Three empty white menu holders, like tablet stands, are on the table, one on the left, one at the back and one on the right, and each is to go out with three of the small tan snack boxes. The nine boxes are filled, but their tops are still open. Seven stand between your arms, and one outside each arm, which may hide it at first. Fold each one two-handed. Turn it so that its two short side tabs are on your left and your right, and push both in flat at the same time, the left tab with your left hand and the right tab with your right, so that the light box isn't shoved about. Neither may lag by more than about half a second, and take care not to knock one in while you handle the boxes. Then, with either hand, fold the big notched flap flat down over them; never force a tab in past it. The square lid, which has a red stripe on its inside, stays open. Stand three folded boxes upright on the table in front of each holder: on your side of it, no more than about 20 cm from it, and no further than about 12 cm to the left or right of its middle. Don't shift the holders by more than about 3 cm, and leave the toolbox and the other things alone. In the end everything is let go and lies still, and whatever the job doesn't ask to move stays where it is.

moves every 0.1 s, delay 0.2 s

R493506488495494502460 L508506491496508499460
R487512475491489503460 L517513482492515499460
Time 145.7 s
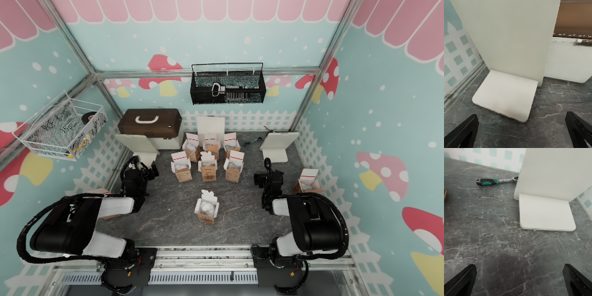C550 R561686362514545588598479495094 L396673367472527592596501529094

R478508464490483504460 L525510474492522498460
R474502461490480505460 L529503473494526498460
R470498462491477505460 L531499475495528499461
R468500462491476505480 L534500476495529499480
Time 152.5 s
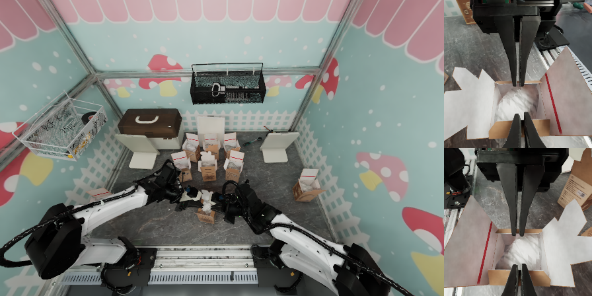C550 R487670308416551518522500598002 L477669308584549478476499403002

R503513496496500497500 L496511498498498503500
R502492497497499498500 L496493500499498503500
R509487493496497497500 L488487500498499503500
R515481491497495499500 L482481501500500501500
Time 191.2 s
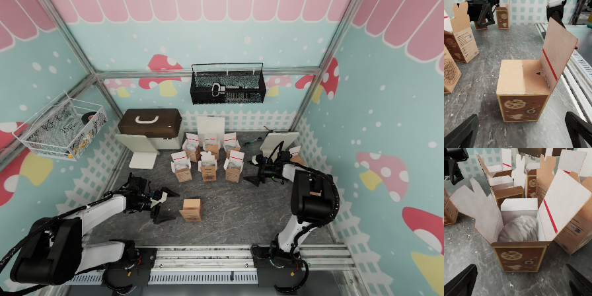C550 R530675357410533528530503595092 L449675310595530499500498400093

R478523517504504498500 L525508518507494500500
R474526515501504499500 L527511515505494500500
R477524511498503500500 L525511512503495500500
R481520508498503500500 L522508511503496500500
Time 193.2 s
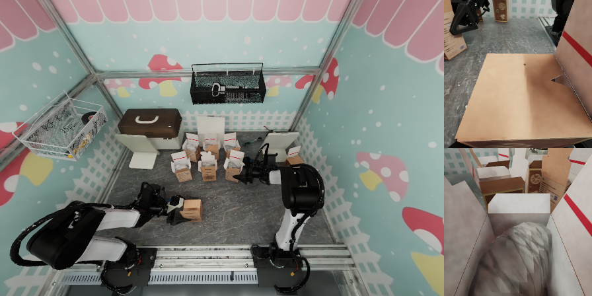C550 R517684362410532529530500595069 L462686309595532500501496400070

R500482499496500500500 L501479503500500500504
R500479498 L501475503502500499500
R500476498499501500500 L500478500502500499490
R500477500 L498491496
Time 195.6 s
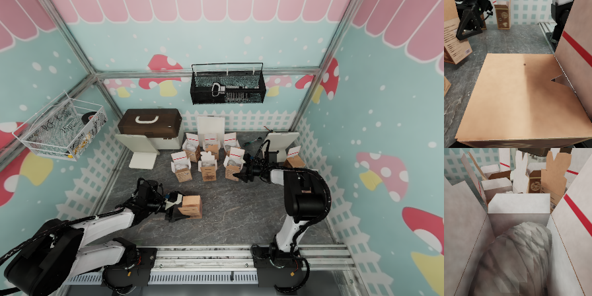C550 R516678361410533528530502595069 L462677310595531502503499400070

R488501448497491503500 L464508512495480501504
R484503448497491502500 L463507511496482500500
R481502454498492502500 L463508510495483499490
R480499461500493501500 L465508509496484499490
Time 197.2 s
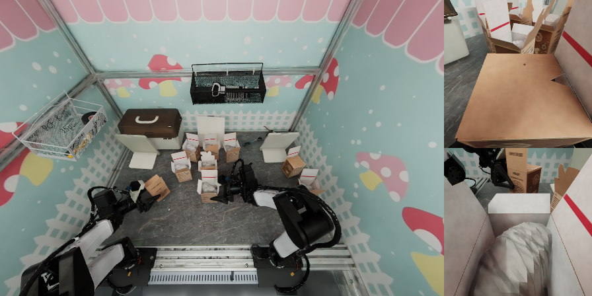C550 R484676329405531502501498600069 L417676332565531570573500432070

R499525497497502498500 L452494523503479501504
R503528495496502497500 L451493524503479502500
R504527493496502497500 L449492524504479502490
R504525494496502497500 L449492523504479502490
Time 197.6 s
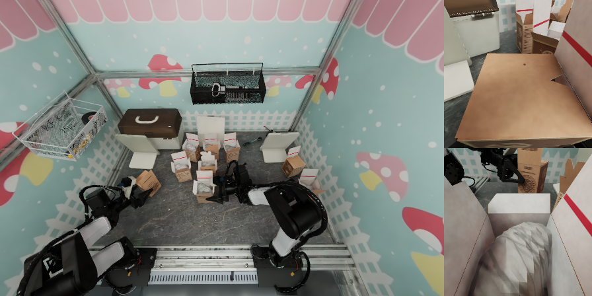C550 R480679330405531500500499600069 L405677338549531581586500448070

R503520496497501498500 L448493522504478502504
R502517497498501498500 L447492521504478502500
R502516496497501498525 L446491521504478502490
R503516495497501498525 L445491521504477502490
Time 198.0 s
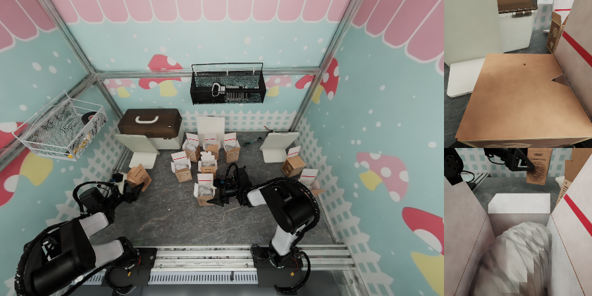C550 R481684329405532500500501600069 L391677344532532589594500466070

R506515490494500497516 L445491520504476502504
R510515486491499496500 L445492519505476502500
R521509482489498496500 L444492519505475502490
R531502480489497496500 L443491519505475502490
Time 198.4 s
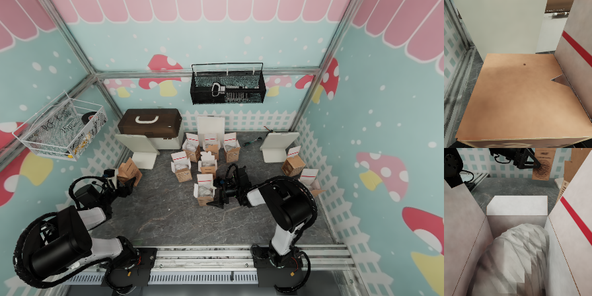C550 R480684329405531500500500600092 L378677351514532594599501485070

R537491489494499498500 L453491517506478502504
R537485495497500498500 L463492515507481503500
R530491497497500495500 L478502508505487502490
R523495498497501491500 L488509502503491501490
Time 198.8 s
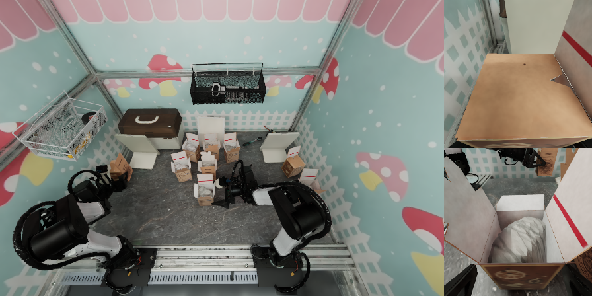C550 R488680328405532499500502600092 L365677356495532595600501505070

R515500494496500489500 L495512498503495501504
R511505490494500487500 L499516495502496501500
R508508490494500487460 L500517494501497500490
R506510491494500487460 L499515495501497500490
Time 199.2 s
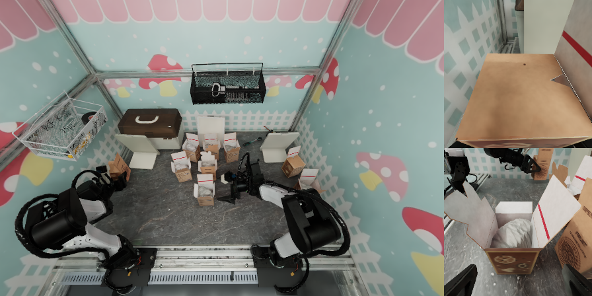C550 R494674331406535501501498600092 L362681357488532594599500512070

R505511490495500489460 L498508498502497501504
R505511491495501489460 L498508497502497501500
R504510490495501490461 L500510496500498500524
R504509492496501491480 L500512494499498499524
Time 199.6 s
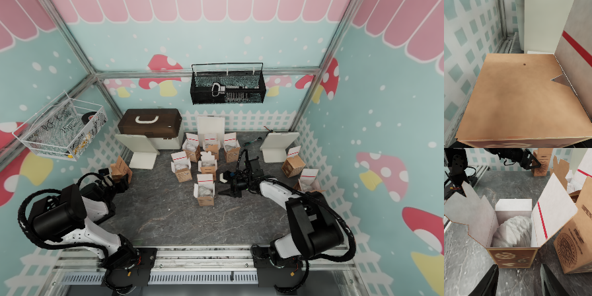C550 R495673331410543501500499600035 L362685357488532594599500513070

R504508494496501492500 L503513492497499497516
R504507494497501492500 L505515489495499496500
R503507494497500494500 L508510478494500495500
R503507494497500495500 L510505469493501495500
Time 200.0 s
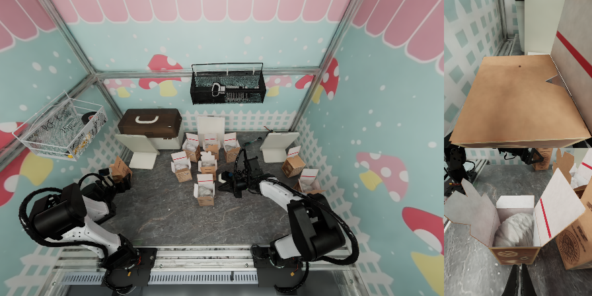C550 R495673330412547501501500600002 L362685357487531594599501513093

R503507494497500496500 L513496463495503495500
R503508494497500496500 L515494461495505495500
R503508494497500496500 L523501462494511494500
R503507495497500496500 L530506464493516494500
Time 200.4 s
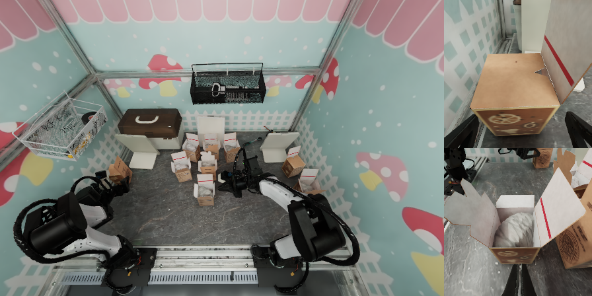C550 R495673330413549501501500600002 L364681350489532594599499512093

R502506495498500497500 L536507471493520495460
R501504497 L540506477493522495460
R501503498 L546505483494524496460
R501502499 L548503488495525497460
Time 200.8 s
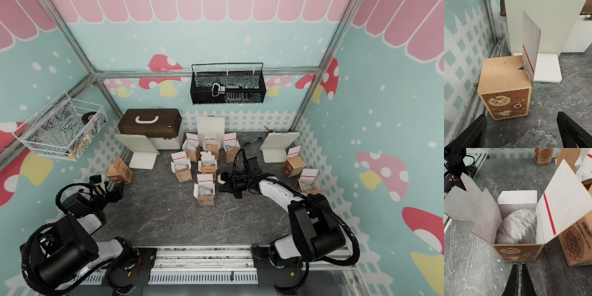C550 R495674329414551500501502600002 L369675342501532595600500499065

L549504489495525497461
L550505489494524497481
L550506489494523497500
L550506489495523497500
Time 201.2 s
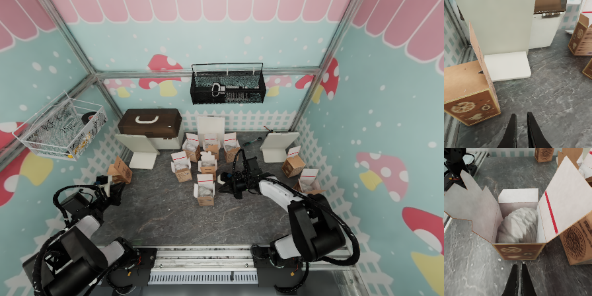C550 R495674329414552499501502600002 L381673339522534591597501476006

L549506489495522498500
L548505489495522498500
L546503490495522499500
L545503490495522499500
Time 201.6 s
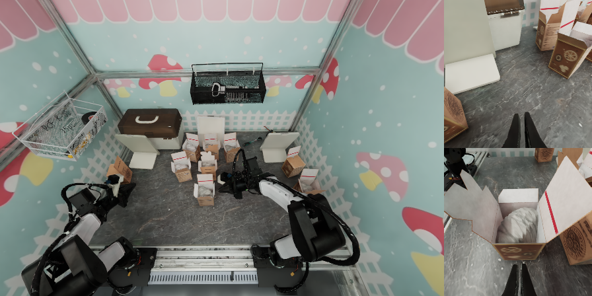C550 R495674329414552499501502600002 L395672337543537583589500454003

L545505490494521499500
L545507489493521498500
L543508489493521498500
L542508490493520499500
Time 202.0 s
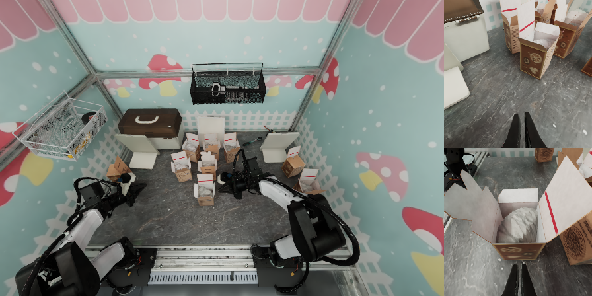C550 R495674329414552499501502600002 L409671335560539570575502434003

L542507490494520500500
L541506490494520501500
L539506492494519502500
L538507492494519503500
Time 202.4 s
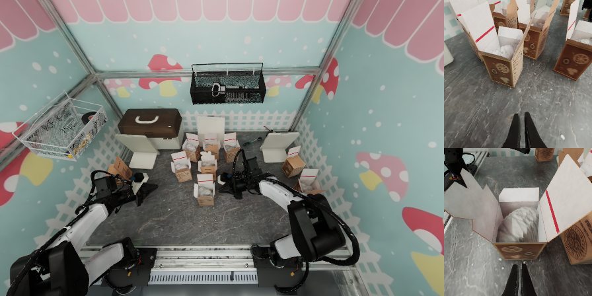C550 R496675329414552499501502600002 L424671333574542552557500418003

L538509491494519503500
L538509491494519504500
L538510492494518504500
L538509492495518504500
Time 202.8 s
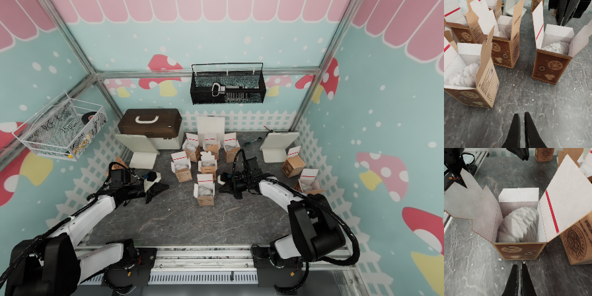C550 R495675329414552499501502600002 L437669331584544533536501407003

L535510493495516504500
L529511495496514504500
L523511496496511503500
L518513496496508503500
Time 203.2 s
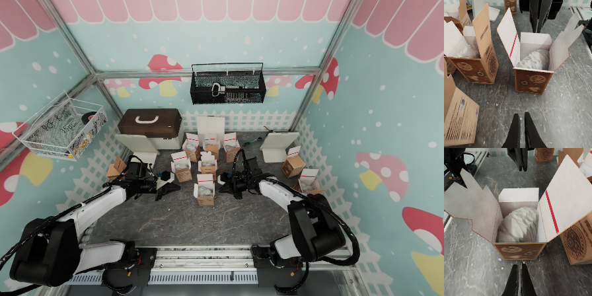C550 R495675329414552499501502600002 L451669330587546514516501401003

L514514495496506503500
L512513495496504503500
L509512497497503503500
L508511499497503502500
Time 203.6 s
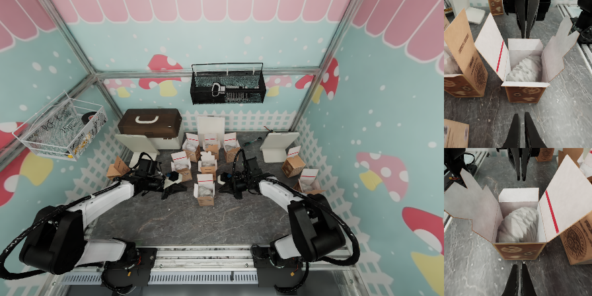C550 R495675329414552499501502600002 L457670329588548505505500400003

L507510500497502502500
L508511500497502502500
L508510499497502502500
L505510500497501502500
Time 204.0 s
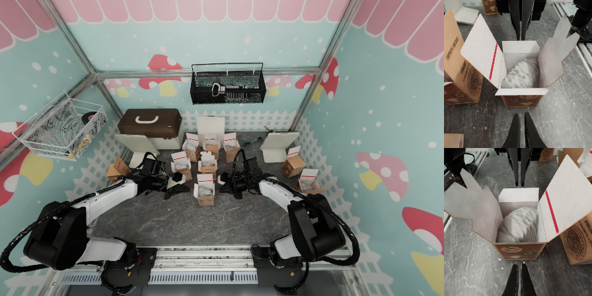C550 R495675329414552499501502600002 L460671328588548501501501400003

L502510501497500502500
L499510500496499502500
L499510500496499502500
L499509500496499502500
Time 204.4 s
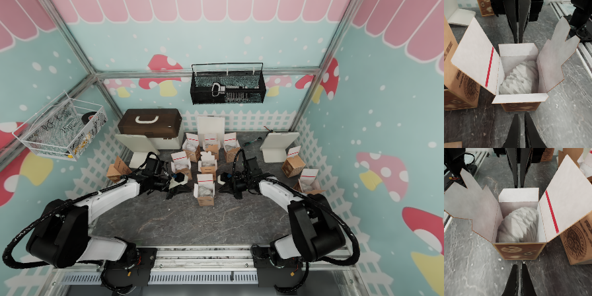C550 R495675329414552499501502600002 L462671328587549500499501400003

L499509500496499502500
L499508500497499502500
L499505499
L500502499
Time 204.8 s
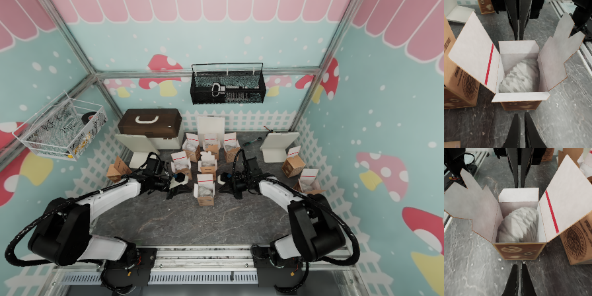C550 R495675329414552499501502600002 L462673328587549499499500400003

L500502499
L500501498
hold
hold
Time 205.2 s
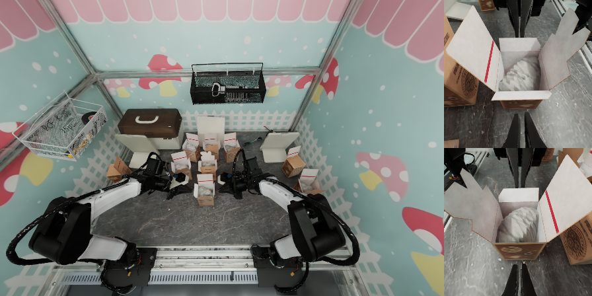C550 R495675329414552499501502600002 L462673328587550499500499400003

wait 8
R495498504 L503504499498499500500
R491496508501501501500 L507507498497497500500
R488492508 L512498502499498500500
R486489507 L515487508503498499500
R486487506 L514479510505499498500
R487485506 L513475510505499498500
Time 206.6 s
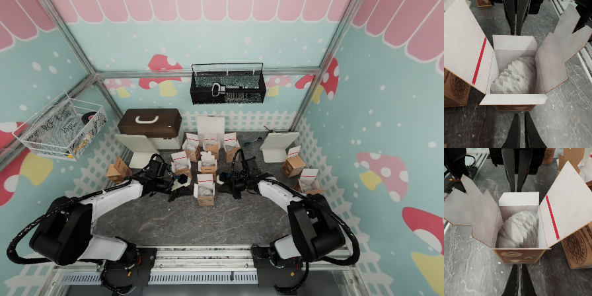C550 R494674328414551499500502600002 L464675326586551498500494400003

R492489505501502498500 L509481508505499498500
R496493504501501498500 L506488506504500499500
R499496505 L503491505503500499500
R500497505501502498500 L502492506504500499500
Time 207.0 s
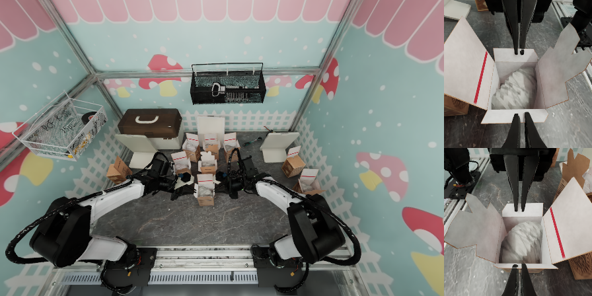C550 R490672328413550497498503600002 L468672326586551498500495400003

R493494509502503498500 L509488511505499498500
R486490514504504499500 L515485515507498498500
R481491514504503499500 L520485515507498497500
R480493514504503500500 L522487515507499497500
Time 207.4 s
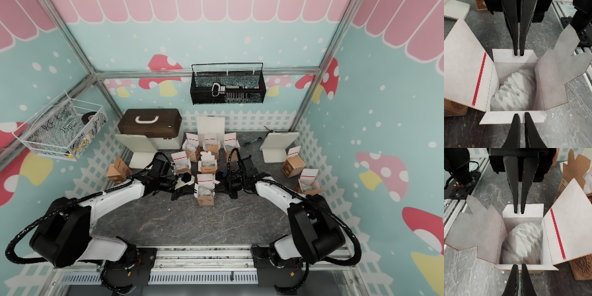C550 R489671327414550497499504600002 L468672326586551498500495400003

R485503510502503499500 L517497511505499498500
R491515506500503498500 L511506507503499499500
R497525502497503496500 L504516502500499500500
R502534497495503495500 L499525498498499501500
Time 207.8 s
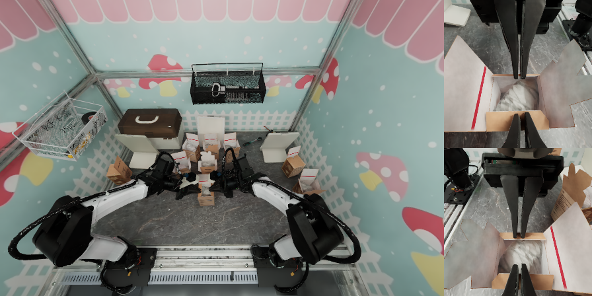C550 R484669328413549498498501600002 L474671327586551498500497400003

R502514500496502495500 L499508499
R501492503498501497500 L498494499497500502500
R509486503498501497500 L490488498497501502500
R515480503500500499500 L483482497498502501500
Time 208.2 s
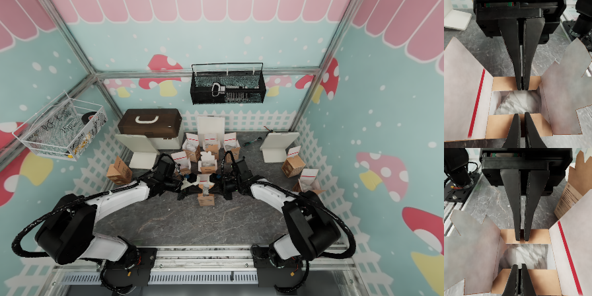C550 R484673327413550496498503600002 L475672327587549499499499400003

R525489495500500499500 L474483497
R532499488498500498500 L468483496501502497500
R529502478497501498500 L467479495501501496540
R525503470497502497500 L468474494500500496540
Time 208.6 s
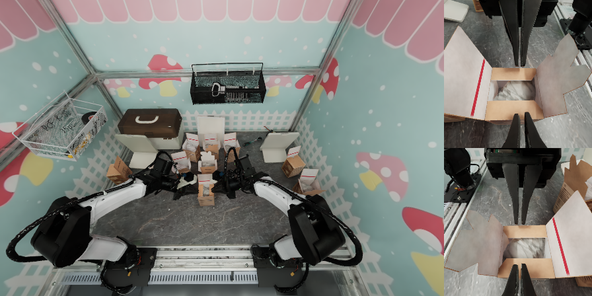C550 R489670327414551497499505600002 L469670326585552497500494400003

R511497467501503498500 L471465495501498496540
R499492471505504499500 L474458497502497497540
R484493479505504499500 L475458501502493500540
R473494487504504499500 L474461504501490503523
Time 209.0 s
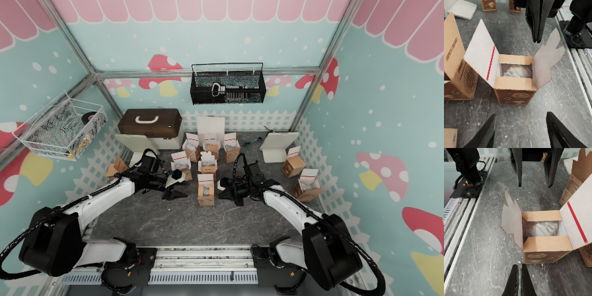C550 R495669317414551498500505600002 L458665326586551500505492400061

R466492504503504500500 L471467511501485507508
R463488517503504501500 L469472518501482511500
R470490533502503501500 L468482526499480512500
R476491544501502500500 L468490532498479513500
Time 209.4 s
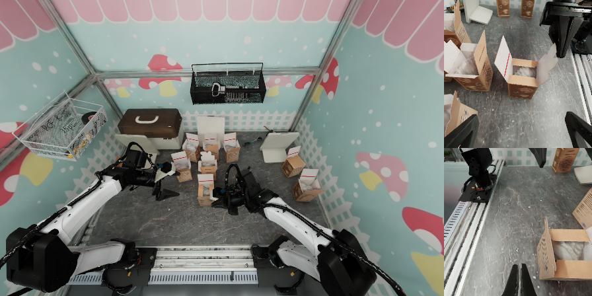C550 R487667309414551496496502600002 L451654329584554511516495401093

R485494551502502500500 L469497537500481510500
R492498552503502501500 L471501541502483508500
R498511542503502501500 L475511537502489502500
R501522533503501500500 L478515534504494498500
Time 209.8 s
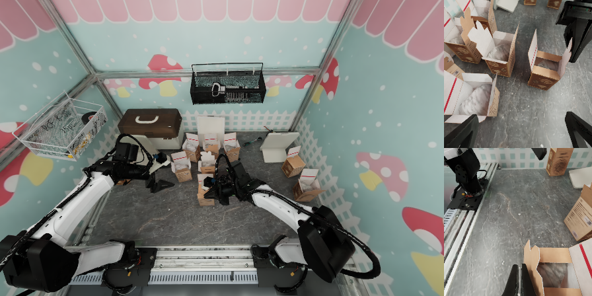C550 R480666320414551496498503600002 L443650337574562525534497406093

R501527520502500500500 L481518530507500493500
R501526513502500500500 L483520525509504489500
R502521505500500499500 L485522521511509484500
R504521500498500497500 L486520521513511481500
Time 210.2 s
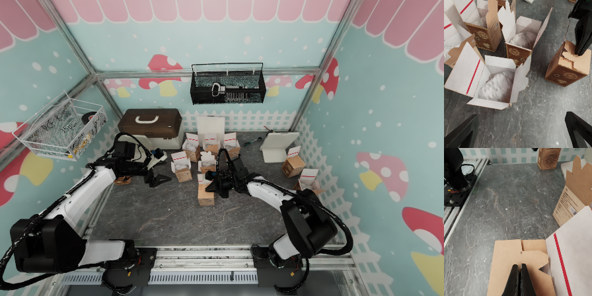C550 R480672329414551497499504600002 L435657346572563530542495409093

R504506499498500496500 L490515520515511481500
R505491499498500496500 L493510518515510482500
R505484499498500496500 L496502515515509485500
R516485493499500499500 L498502514513508487500
